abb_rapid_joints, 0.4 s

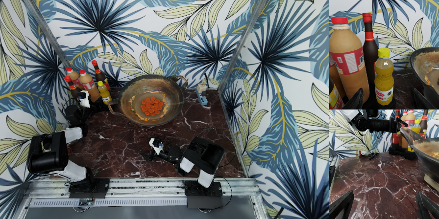R joints 54 101 12 87 -11 0, 186 19 131, 40 92 -4, 92 -40 -2, 92. L joints 13 88 36 51 23 1, 441 339 221, 99 -17 -2, -17 -99 1, 68. Camera -128 -67 902, 59 -2 -81, 2 -100 4
T_ROB_R: MoveAbsJ [53.7,100.5,11.6,87.2,-11.2,-0.1], vmax, fine, tool0;
T_ROB_R: g_MoveTo 91.7;
T_ROB_L: MoveAbsJ [12.8,88.0,35.5,51.3,23.0,1.2], vmax, fine, tool0;
T_ROB_L: g_MoveTo 67.8;

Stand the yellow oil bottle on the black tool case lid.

Stop;
